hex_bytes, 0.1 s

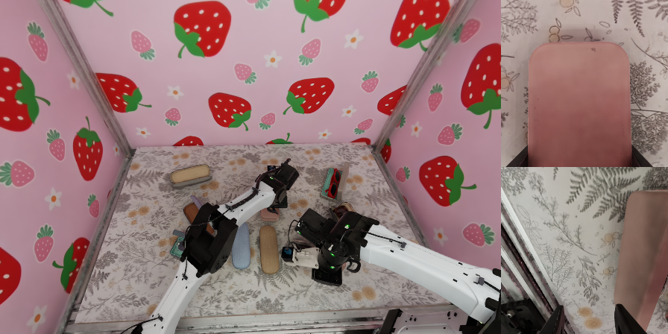R 207 693 211, 1 100 -1, 23 1 97, 41. L 86 779 504, -1 88 47, 100 1 0, 69. Camera 805, 1 76 65, 100 -2 0

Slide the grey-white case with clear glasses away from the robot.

8008008008008008009437E580B8358008077F95AE
